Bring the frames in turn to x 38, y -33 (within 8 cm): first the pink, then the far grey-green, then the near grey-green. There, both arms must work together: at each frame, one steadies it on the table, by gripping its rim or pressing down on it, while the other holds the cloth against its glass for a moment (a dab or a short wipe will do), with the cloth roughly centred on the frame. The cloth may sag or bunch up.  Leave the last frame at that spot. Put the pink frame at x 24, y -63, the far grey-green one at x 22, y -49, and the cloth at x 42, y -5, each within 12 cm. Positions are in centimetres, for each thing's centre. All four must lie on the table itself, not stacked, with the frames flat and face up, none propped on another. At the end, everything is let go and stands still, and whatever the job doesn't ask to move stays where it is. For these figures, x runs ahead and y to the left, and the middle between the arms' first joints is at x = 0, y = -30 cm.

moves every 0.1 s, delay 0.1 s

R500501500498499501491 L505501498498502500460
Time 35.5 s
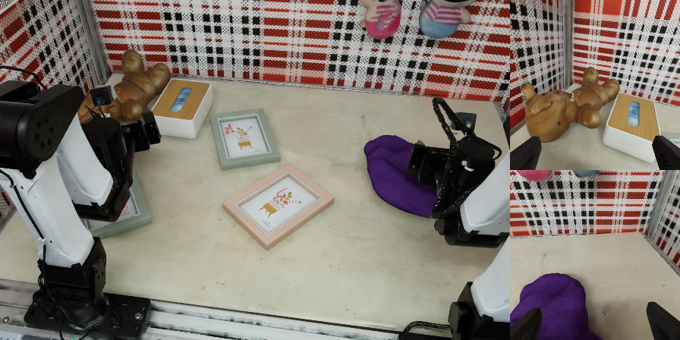C544 R596644417523520595597496478094 L432634436486501599598490514094

R499501500495498501491 L509501496497505500460
R497502500489495503494 L521502490493511500477
R497499501485493504500 L531503485489516500500
R497499503481491505500 L539507482485520501500
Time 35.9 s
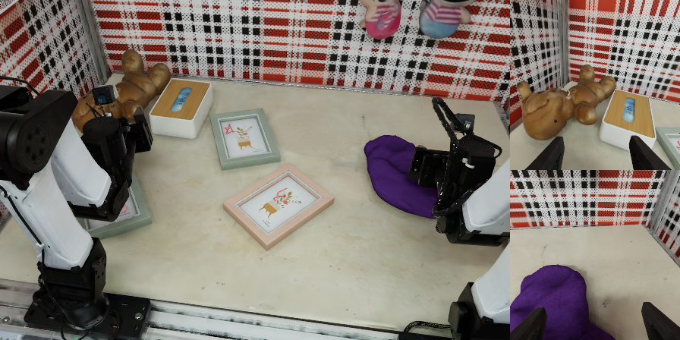C544 R595645417520528594598496480086 L436632433493504600599491508054

R494506502476489505500 L543516480481522503500
R492516499471488505500 L544526480477523504500
R490520495469487504500 L545528480475524506500
R490519493469487503500 L545523480477524507500
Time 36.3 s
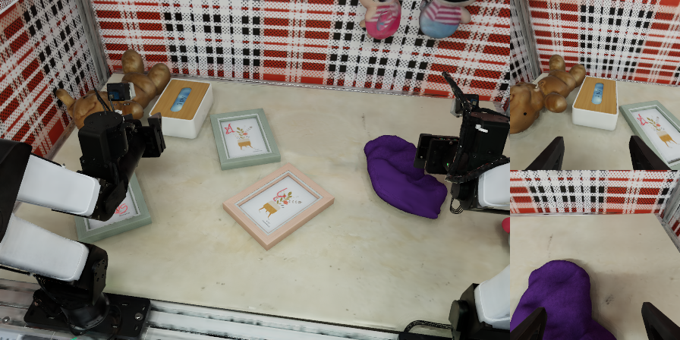C544 R595644419510547588599498490086 L449634427514518597599493487054

R490516491470487503500 L545518479479524507500
R491514490471487502500 L544519477480524509500
R491516489470487502500 L543520476481523510500
R492517488472488501500 L542520476482523510500
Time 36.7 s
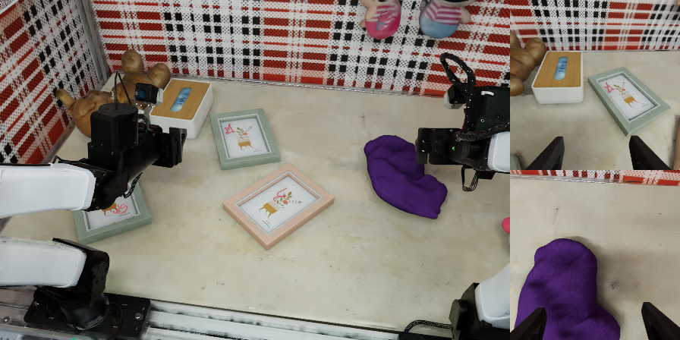C544 R594646419500568574600498501086 L463638421534538586594494465054

R492514487474489501500 L542519476484523511500
R494510487482492501500 L528514484489516508500
R495507489488494501500 L528514484490516508500
R496504490492496501500 L530513483491517509500
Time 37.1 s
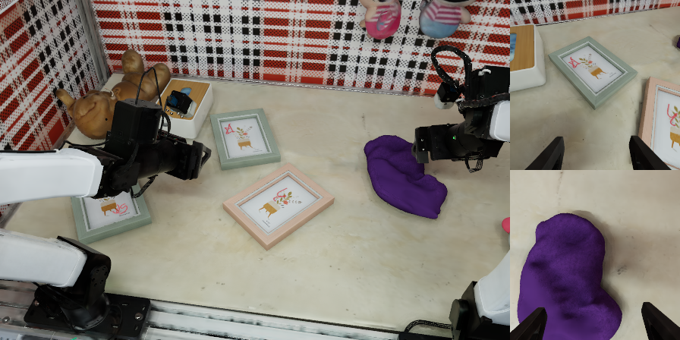C544 R592649417495580559600500509086 L473645414545553572586496449054

R498501495495497501500 L526506488494514507500
R499497499497498500500 L530506487494516507500
R499495501 L530507486493517508500
R500495501 L525505490495514507500
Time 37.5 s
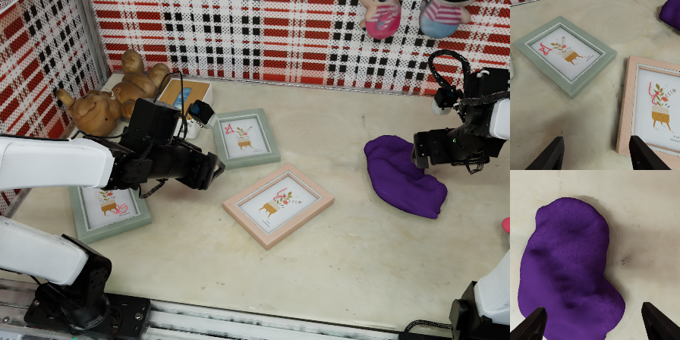C544 R592650416494583556600500510086 L482649410551563559577497436054

R500495502 L525506489496514507500
R500495502 L521508490496512506500
R500495502 L522509490496512507500
R500495502 L516504494498509504500
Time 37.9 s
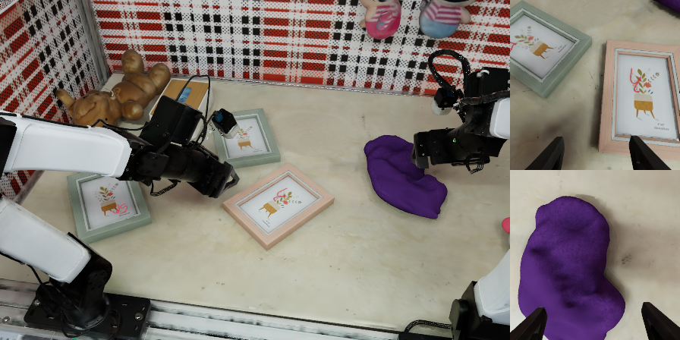C544 R592650415494583555599500510086 L488654406552571547568498427054

R500495502 L511503497500506502500
R500495502 L508504499501504501500
R500495502 L508506499501504501500
R500495502 L508506500501503500500
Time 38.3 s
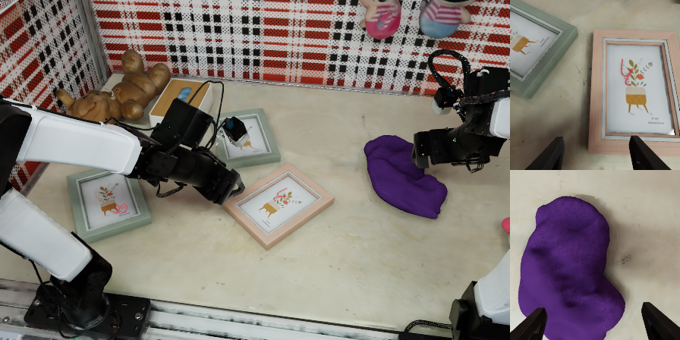C544 R592650416494583555599500510086 L490657404552574543565499424054

R499498501 L507505501502503499500
L507505501502503499500
L505506501
L505507500
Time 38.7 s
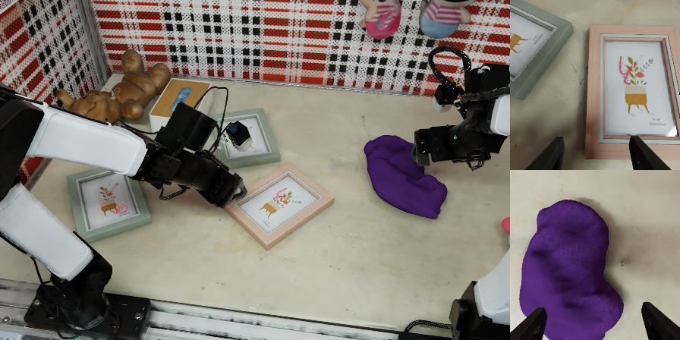C544 R592649416494583556599500511086 L491659404552574543564499424054

L504504500
L504502500
L505499501
L504499500
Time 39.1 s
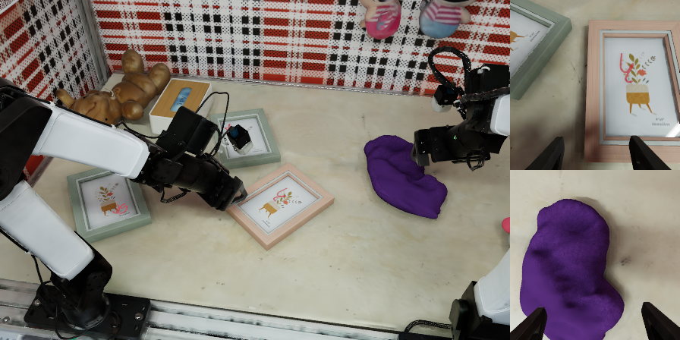C544 R592649416494583555599500511086 L491660404552574543564500423054

L504499500
L503499499
L503499499
L503499499
L503500499
L503499499
L503499499
L503500499
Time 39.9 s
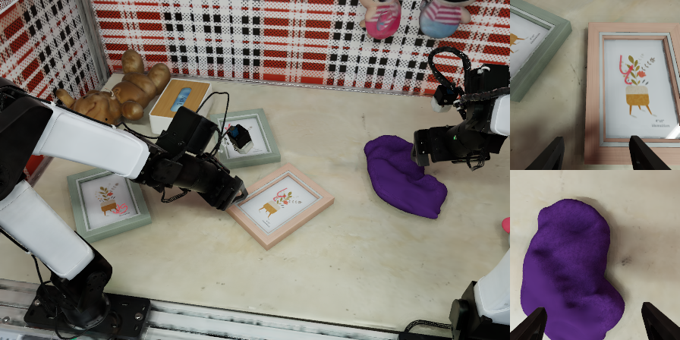C544 R592649416494583555599500511086 L492660404553573543564500423054

L503500500
L503500500
L502500499
L502500499
L502500499
L502500499
L502500499
L502500499
hold
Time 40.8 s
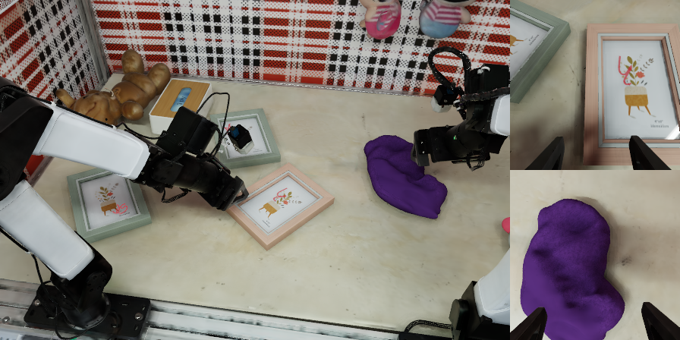C544 R592649416493583555599500511086 L492660404553573543563500423054

hold
hold
hold
hold
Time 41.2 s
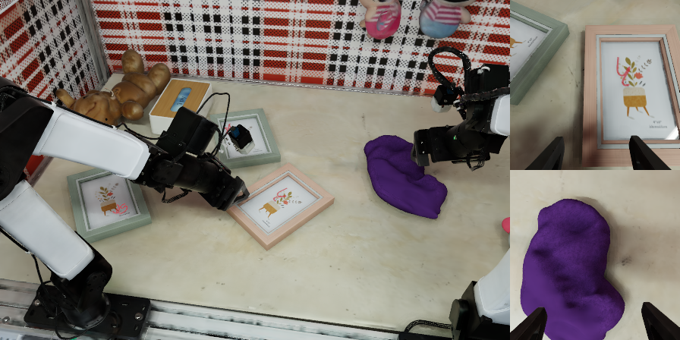C544 R592649416493583555599500511086 L492660404554573543563500422054

L501502501
L501502502
L503504503
L504504505
L504503505
